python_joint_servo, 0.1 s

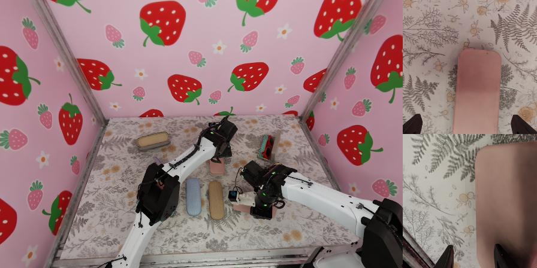R joints 37 88 59 -62 0 -36, 198 -159 72, -2 -1 -100, 95 -30 -2, 41. L joints -41 136 125 -53 -17 -40, 458 -16 95, 50 -3 -87, 5 -100 7, 89. Camera -43 74 805, 65 -4 -76, -4 -100 2
right.servo_j([0.647, 1.537, 1.025, -1.084, 0.005, -0.636])
right.gripper.move(0.041)
left.servo_j([-0.712, 2.378, 2.176, -0.927, -0.301, -0.704])
left.gripper.move(0.089)

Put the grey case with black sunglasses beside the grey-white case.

right.servo_j([0.555, 1.564, 1.024, -0.992, -0.036, -0.774])
right.gripper.move(0.049)
left.servo_j([-0.679, 2.263, 2.044, -0.939, -0.262, -0.851])
left.gripper.move(0.081)
